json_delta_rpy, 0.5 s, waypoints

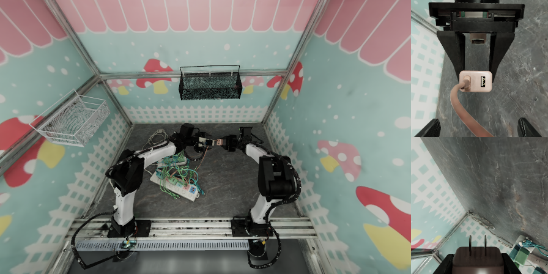R 453 -185 119, 51 66 -55, -77 7 -63, 40. L 430 -103 151, 30 -84 -45, -77 6 -63, 69. Camera -58 -76 795, 63 0 -77, -1 -100 0

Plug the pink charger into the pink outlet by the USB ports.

{"right": {"position": {"x": -0.3, "y": 0.6, "z": 0.4}, "rotation": {"roll": 0.2, "pitch": 0.3, "yaw": 0.4}, "grip": 0.00}, "left": {"position": {"x": 17.2, "y": -31.5, "z": -18.9}, "rotation": {"roll": 0.4, "pitch": -0.1, "yaw": 0.1}}}
